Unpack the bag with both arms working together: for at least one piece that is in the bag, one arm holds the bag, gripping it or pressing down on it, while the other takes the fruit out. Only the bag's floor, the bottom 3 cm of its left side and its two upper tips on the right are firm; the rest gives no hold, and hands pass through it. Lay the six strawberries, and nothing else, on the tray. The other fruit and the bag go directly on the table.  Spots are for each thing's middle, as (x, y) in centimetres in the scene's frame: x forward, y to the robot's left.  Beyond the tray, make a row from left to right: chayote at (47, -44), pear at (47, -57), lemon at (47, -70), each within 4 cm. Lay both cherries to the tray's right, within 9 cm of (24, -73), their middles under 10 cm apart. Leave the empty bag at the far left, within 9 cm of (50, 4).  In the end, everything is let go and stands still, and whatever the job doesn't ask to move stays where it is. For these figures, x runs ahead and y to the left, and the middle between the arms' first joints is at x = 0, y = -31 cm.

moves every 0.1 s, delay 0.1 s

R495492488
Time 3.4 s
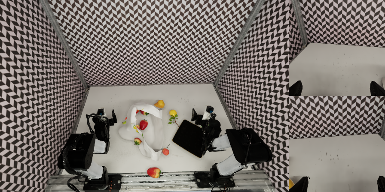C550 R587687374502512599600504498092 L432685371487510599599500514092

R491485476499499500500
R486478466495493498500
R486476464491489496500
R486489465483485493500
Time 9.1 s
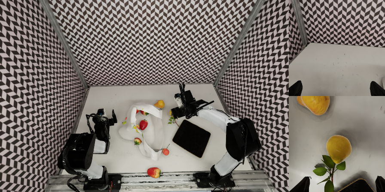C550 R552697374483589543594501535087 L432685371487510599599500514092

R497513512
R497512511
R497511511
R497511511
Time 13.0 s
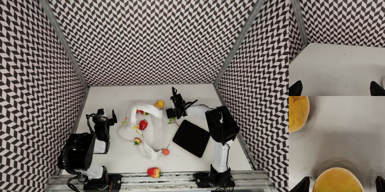C550 R548717385489590542597501523087 L432685371487510599599500514092

R501500500500500499460
R501500500499500500460
R500501500499500500460
R500501500499500500460
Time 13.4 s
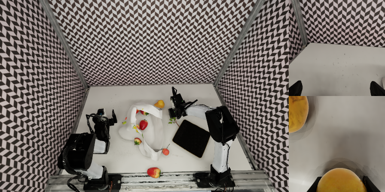C550 R548717385490590542597500523052 L432685371487510599599500514092

R500501500499500500460
R500501500499500500460
R501497499
R502492499
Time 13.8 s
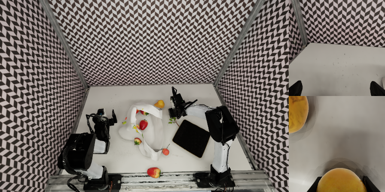C550 R548717385490590542597500523052 L432685371487510599599500514092

R515483502
R526474505
R523474505
R515475505
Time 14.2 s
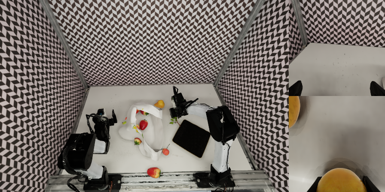C550 R552717385492592539598499522052 L432685371487510599599500514092

R502477502504497501490
R496479502504496501490
R495480502504497501490
R495479503504497502490
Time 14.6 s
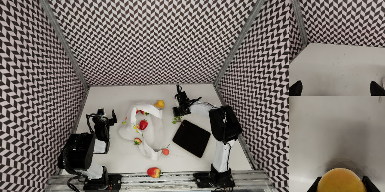C550 R556716386494592538598498520052 L432685371487510599599500514092

R495481504504498502490
R497487503503498501490
R499496501
R500503498
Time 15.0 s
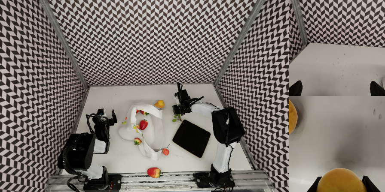C550 R555710387491590542597499522052 L432685371487510599599500514092

R500504498
R500503499
R500503499
R500503499
R501503499
R501503499
R501503499
R501503499
R501503499
R514498503
R528494507
R539491510499500498490
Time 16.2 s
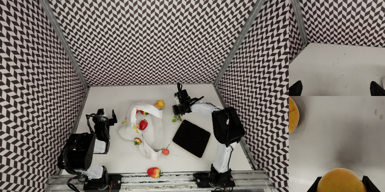C550 R556710387491591541597499524052 L432685371487510599599500514092

R547488513
R545485515
R542487514501498499490
R542490513
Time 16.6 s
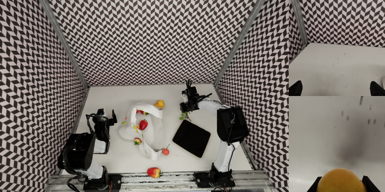C550 R570708391493591541598498521052 L432685371487510599599500514092

R542493512
R542498512
R541504511499497500490
R541509511498497501490
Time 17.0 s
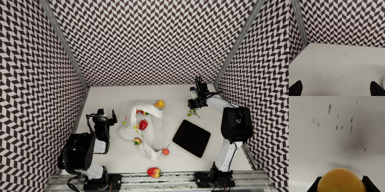C550 R583705395494590543598497521052 L432685371487510599599500514092

R541513510498497501490
R540513511498497502490
R537513511499497502490
R525511508499497502490
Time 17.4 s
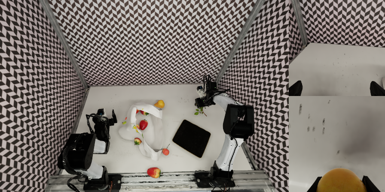C550 R598707399494591542598497521052 L432685371487510599599500514092

R519513506499497502490
R515514506499497502490
R515515507500498503490
R515515506
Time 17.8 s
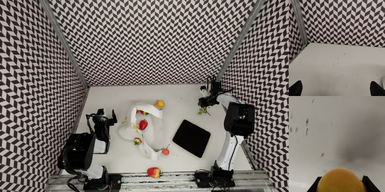C550 R604709401492591542597498522052 L432685371487510599599500514092

R514512505
R510510507
R507509508
R505511508
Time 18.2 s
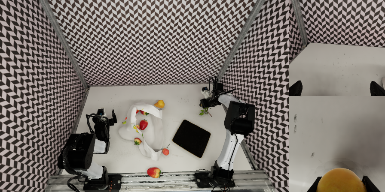C550 R608713401491591540597500523052 L432685371487510599599500514092

R506512507
R507513507
R506510506
R506508505501500501518
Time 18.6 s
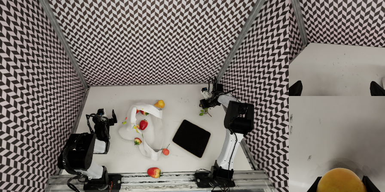C550 R608715402491591541597500523052 L432685371487510599599500514092

R504505504501500501518
R504505504501500501516
R504505504
R504505504
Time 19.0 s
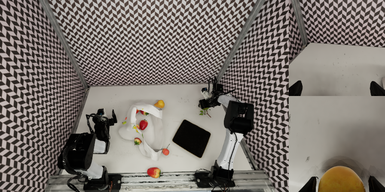C550 R609716403490591541597500523069 L432685371487510599599500514092

R504504503
R503503502
R501500501
hold
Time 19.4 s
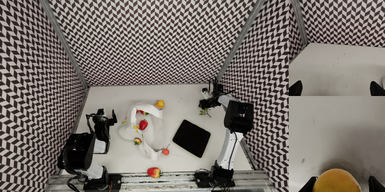C550 R610717403490591541597500523069 L432685371487510599599500514092

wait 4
R498486497
R497471495500499499500
R484455497501491497513
R472440500504483495513
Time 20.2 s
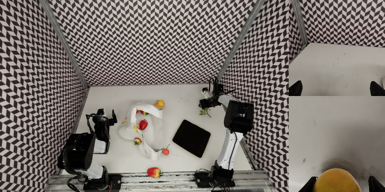C550 R610716403489591541597501523069 L432685371487510599599500514092

R462440502506479493516
R453449502506477493510
R450467498503476494505
R452479495501476494500
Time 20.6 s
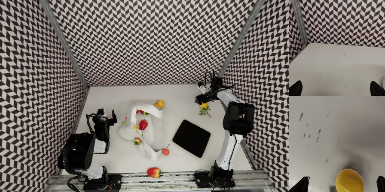C550 R599702406486589544591493542091 L432685371487510599599500514092

R454485494501476494500
R453486495501475494500
R452488496501474495500
R452490496501473496500
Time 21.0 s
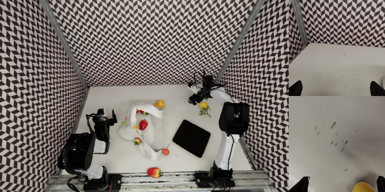C550 R585699406481589541577488563091 L432685371487510599599500514092

R452498494499473497500
R452506492496473497500
R452511490495474498500
R451511488494474499500
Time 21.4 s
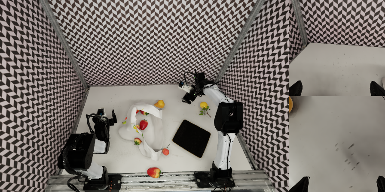C550 R570696408473589538557483581091 L432685371487510599599500514092

R451510487494475501500
R452508488494475502500
R452509487494477502500
R453509486494479502500
